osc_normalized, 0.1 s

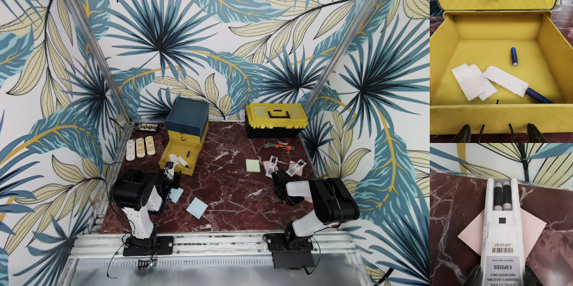R 209 -424 20, 14 -80 -58, -98 -19 3, 40. L 339 227 40, 89 -24 -40, -26 -97 0, 52. Camera -113 76 901, 60 -6 -80, -3 -100 5

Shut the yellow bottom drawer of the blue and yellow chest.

[0.004, 0.000, 0.004, 0.002, -0.004, 0.000, 1.00, 0.002, -0.002, 0.005, 0.000, 0.000, 0.000, -0.10]
